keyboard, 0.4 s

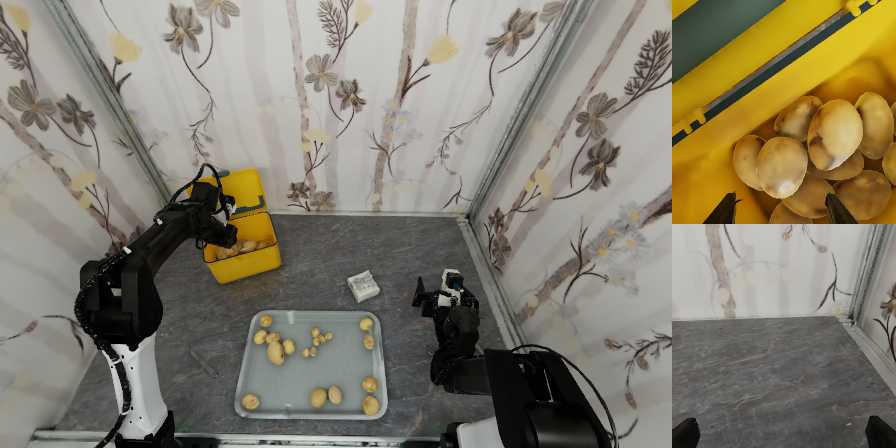R 282 672 406, 11 15 98, 99 -1 -11, 95. L -337 688 572, 2 90 44, 97 9 -23, 51. Camera 803, 1 73 68, 100 -1 0

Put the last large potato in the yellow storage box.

L> d1 r2 s1
